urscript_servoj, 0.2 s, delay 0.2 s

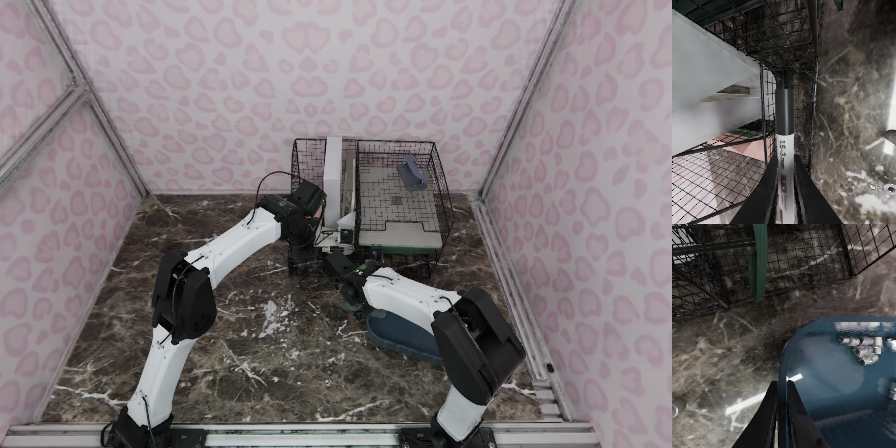R joints 38 97 63 -47 27 54, 303 -165 67, 39 -27 -88, -32 -94 14, 7. L joints -36 131 123 -57 2 57, 440 -23 109, 30 -28 -91, -95 1 -31, 16. Camera -127 -62 879, 65 -1 -76, -1 -100 1
servoj([0.6603, 1.6861, 1.0989, -0.8240, 0.4745, 0.9345]) # right
rq_move(236) # right
servoj([-0.6358, 2.2919, 2.1429, -0.9894, 0.0380, 0.9899]) # left
rq_move(208) # left

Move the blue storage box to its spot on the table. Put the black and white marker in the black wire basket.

servoj([0.6627, 1.7019, 1.0667, -0.8683, 0.4989, 0.9533]) # right
rq_move(255) # right
servoj([-0.6364, 2.3211, 2.1698, -1.0009, 0.0686, 1.0047]) # left
rq_move(255) # left
